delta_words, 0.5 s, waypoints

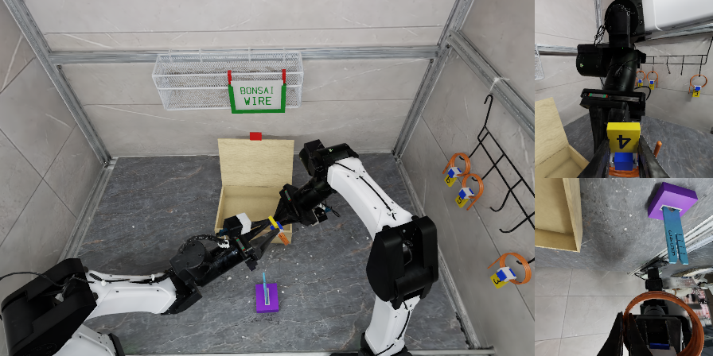R 17 660 419, -68 70 -21, 31 1 -95, 6. L 0 610 374, 84 -17 52, 53 2 -85, 27. Camera 885, -1 76 65, 100 1 0

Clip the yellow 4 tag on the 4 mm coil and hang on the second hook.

R left 1 down 1 near 1 tipaway 0 close 6 L tipaway 0 open 15
